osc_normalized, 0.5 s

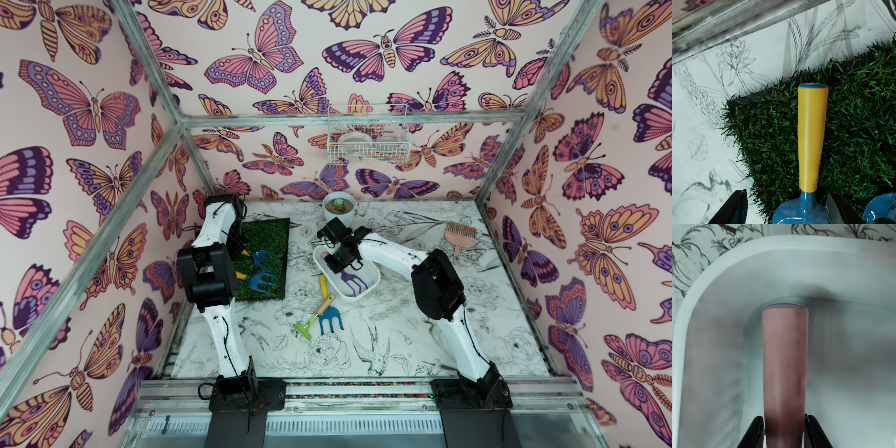R 390 65 59, 26 27 -93, 66 -75 -3, 20. L 365 415 117, -20 28 -94, 92 -29 -28, 43. Camera -121 56 905, 63 1 -77, -1 -100 -1

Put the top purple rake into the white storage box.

[-0.003, 0.000, -0.126, -0.003, 0.008, 0.000, 1.00, 0.003, 0.000, -0.001, 0.000, 0.000, 0.000, 0.02]
